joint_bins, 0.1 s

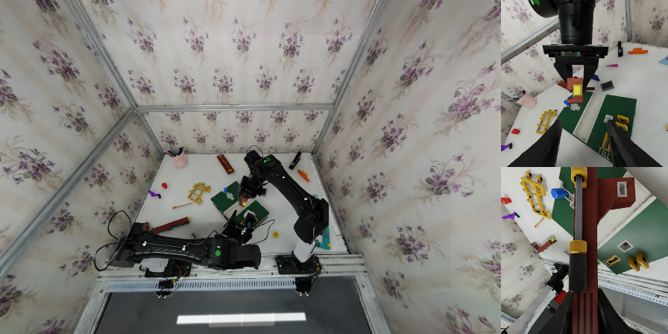R joints 32 101 101 -79 -28 49, 257 -44 220, -10 50 -86, -26 -85 -46, 24. L joints -92 91 71 -40 -73 -33, 147 -39 242, 95 -19 -26, -29 -85 -43, 54. Camera -128 -71 883, 65 -1 -76, -2 -100 0

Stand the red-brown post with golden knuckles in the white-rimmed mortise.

128 128 128 128 128 128 0 128 128 128 128 128 128 164
